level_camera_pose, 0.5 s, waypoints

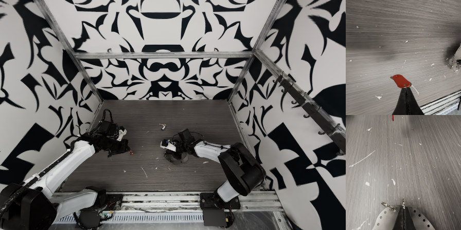R -28 745 301, -75 66 5, 8 2 100, 2. L -253 688 294, 37 91 21, 92 -38 1, 2. Camera 802, 1 78 63, 100 -1 0
R493686325425566505508502600002 L437672323537591521592462501002

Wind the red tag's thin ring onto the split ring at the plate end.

R483674329404528506494460591000 L450670325527596490596474511000
